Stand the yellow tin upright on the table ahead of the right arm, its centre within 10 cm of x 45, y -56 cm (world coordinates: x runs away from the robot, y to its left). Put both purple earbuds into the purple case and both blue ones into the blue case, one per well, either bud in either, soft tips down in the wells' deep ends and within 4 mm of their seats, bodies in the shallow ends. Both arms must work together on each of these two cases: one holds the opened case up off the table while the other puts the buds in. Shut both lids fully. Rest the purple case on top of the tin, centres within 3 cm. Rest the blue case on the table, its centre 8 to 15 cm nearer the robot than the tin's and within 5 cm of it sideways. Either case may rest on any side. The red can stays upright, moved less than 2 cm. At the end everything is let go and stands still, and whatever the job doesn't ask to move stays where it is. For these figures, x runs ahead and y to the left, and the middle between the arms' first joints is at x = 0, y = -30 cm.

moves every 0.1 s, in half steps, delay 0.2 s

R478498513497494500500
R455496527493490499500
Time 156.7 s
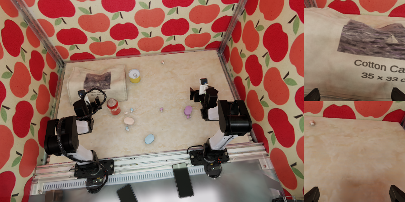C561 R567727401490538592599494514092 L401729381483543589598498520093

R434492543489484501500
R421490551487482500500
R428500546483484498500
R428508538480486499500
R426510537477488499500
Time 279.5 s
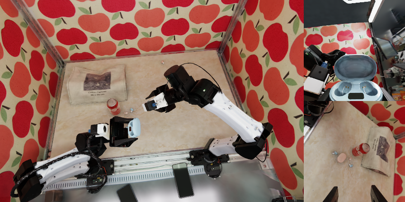C561 R492664339426567507465453581041 L484642303580440496507516402060

R462574517470536471500 L498488509496496499490
R473558513477530475500 L498488509496496499490
R474558509481530476500 L499488510496496499490
R469558508484530476500 L501488511494496500490
R468560507486528477500 L500488513494496500490
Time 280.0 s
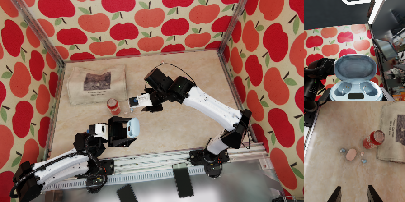C561 R483679342440580504474475593034 L483640302579439495507517402060

R466570505485528474500 L500486513494496500490
R466572505488530474500 L500488516494496500490
R465570504491530474500 L501488517493496502490
R465574501492530472500 L501488520493496502490
R466576502495532472500 L503488518492496503490
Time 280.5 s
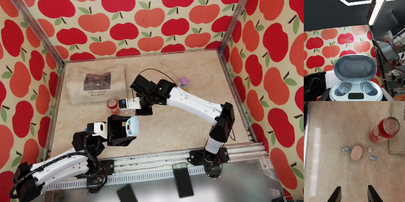C561 R477691343451587503483487598034 L483637302579439495507517402060

R470576501495532472500 L503488518492498503490
R473578498498532472500 L504488517490498502490
R474580496502532470500 L504488520489498504490
R476580495503532469500 L504488520489500504490
R480580493505530470500 L506488524489500504490
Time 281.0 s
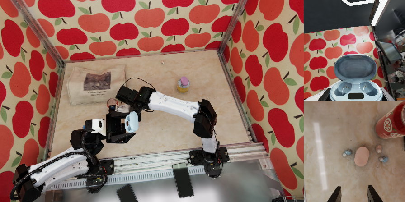C561 R467709342467594505498494600034 L483632304579439498510517402060

R487572494508528472500 L507490522489500504490
R494562495509524474500 L508492518490500505490
R497550497510520477500 L510496516490502505490
R503532500507516482500 L508502515490502505490
R508528499506514484500 L508502515490502505490
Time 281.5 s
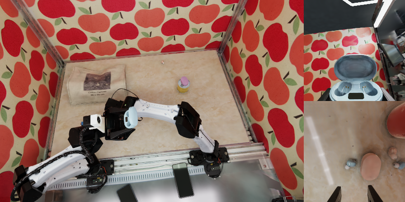C561 R461722339481598509509493599034 L483628306579439499511515402060

R511526499507512485500 L508502515490502505490
R508526499507508485500 L507498514490500505490
R508528497507506485500 L507498514492500503490
R507528498507506485500 L507500514492500503490
R506524500506506487500 L505500515492500503490
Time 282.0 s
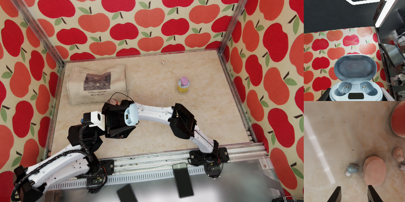C561 R459728338486598512516490598034 L483626307580440501511514402060

R506524500506506487500 L507500517492500503490
R508522499506506487500 L505500515492500503490
R511518499506504487500 L506504511492502503490
R514512499505504488500 L505506510492502503490
R516508500505504488500 L505508510493502502490
